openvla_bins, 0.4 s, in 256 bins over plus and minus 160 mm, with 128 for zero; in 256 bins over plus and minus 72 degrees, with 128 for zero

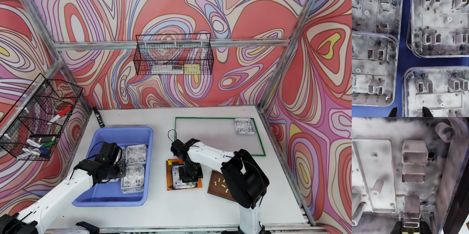R 67 306 840, 5 77 63, 100 -8 2, 16. L -256 244 823, 5 28 96, 99 -14 -1, 24. Camera 873, -3 -66 -75

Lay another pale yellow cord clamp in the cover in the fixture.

129 130 128 128 128 128 31 128 128 128 128 128 128 65
